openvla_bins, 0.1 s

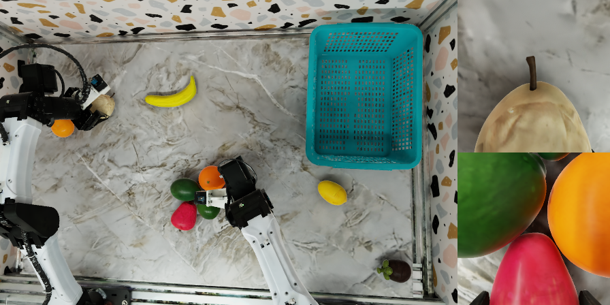R 17 117 823, -18 7 98, 2 -100 8, 66. L -381 -126 890, 33 -12 94, 65 75 -14, 60. Camera 854, -12 -7 -99

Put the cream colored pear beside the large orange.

129 128 126 128 128 128 181 128 128 126 128 128 128 143
